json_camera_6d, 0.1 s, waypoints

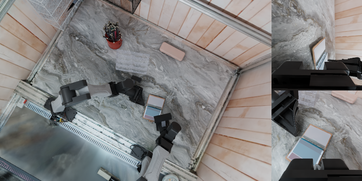R 146 174 1148, -14 -61 78, 98 -21 1, 0. L 41 85 1164, 83 35 43, 38 21 -90, 15. Camera 1182, 0 -13 -99
{"right": {"position": [0.146, 0.174, 1.148], "rotation": [-0.155, -0.761, -0.629, 0.978, -0.207, 0.009], "gripper": 0.000}, "left": {"position": [0.041, 0.085, 1.164], "rotation": [0.405, -0.913, -0.043, 0.376, 0.210, -0.902], "gripper": 0.015}}

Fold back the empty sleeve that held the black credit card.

{"right": {"position": [0.142, 0.179, 1.149], "rotation": [-0.127, -0.786, -0.605, 0.982, -0.188, 0.037], "gripper": 0.000}, "left": {"position": [0.051, 0.090, 1.157], "rotation": [0.399, -0.916, -0.047, 0.370, 0.208, -0.906], "gripper": 0.015}}
